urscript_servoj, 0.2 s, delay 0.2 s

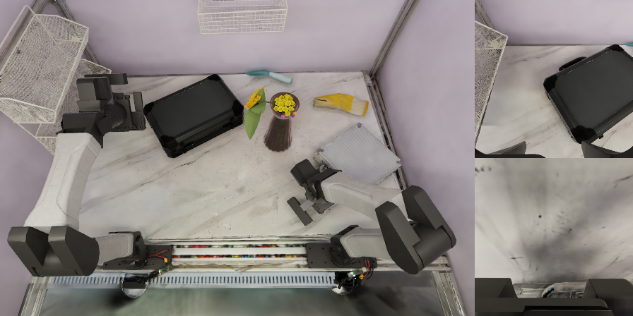R joints 30 75 27 -40 31 -92, 209 -329 36, 28 -43 -86, 85 53 2, 27. L joints 0 73 72 -41 -1 0, 339 308 230, 74 2 -67, 2 -100 -1, 74. Camera -144 -16 887, 48 2 -88, -1 -100 -2
servoj([0.5159, 1.3083, 0.4747, -0.6986, 0.5374, -1.6141]) # right
rq_move(161) # right
servoj([0.0067, 1.2726, 1.2540, -0.7177, -0.0153, -0.0031]) # left
rq_move(0) # left

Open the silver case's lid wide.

servoj([0.4957, 1.3018, 0.4420, -0.6752, 0.5529, -1.6303]) # right
rq_move(181) # right
